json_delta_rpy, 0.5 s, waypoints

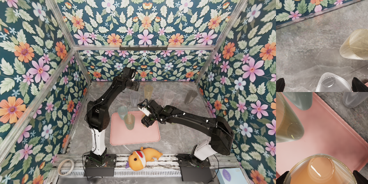R 247 1 141, 31 39 -87, 77 -64 -1, 82. L 498 103 218, 59 -24 -77, -37 -93 0, 93. Camera -119 63 888, 63 0 -78, -1 -100 0

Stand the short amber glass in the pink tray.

{"right": {"position": {"x": 2.1, "y": 9.1, "z": -39.5}, "rotation": {"roll": -0.2, "pitch": -0.1, "yaw": 3.2}, "grip": 0.84}, "left": {"position": {"x": 0.0, "y": -0.2, "z": 0.0}, "rotation": {"roll": 0.0, "pitch": 0.0, "yaw": -0.1}}}
